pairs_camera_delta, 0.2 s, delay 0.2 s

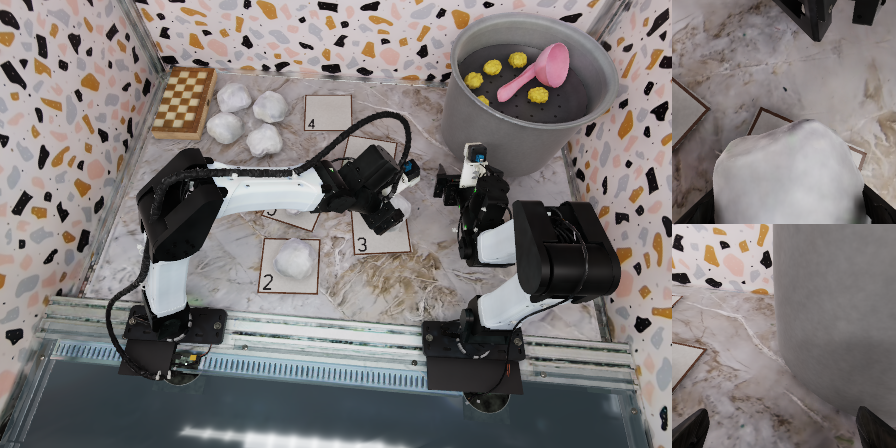R 285 -126 894, 3 -73 68, 100 -3 -8, 92. L 115 -37 862, 54 10 84, 47 78 -40, 76. Camera 844, 0 -46 -89

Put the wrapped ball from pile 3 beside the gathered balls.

L: position x=-61 y=-23 z=+12 rotation rx=-0.1 ry=-4.1 rz=-7.7 grip=-1
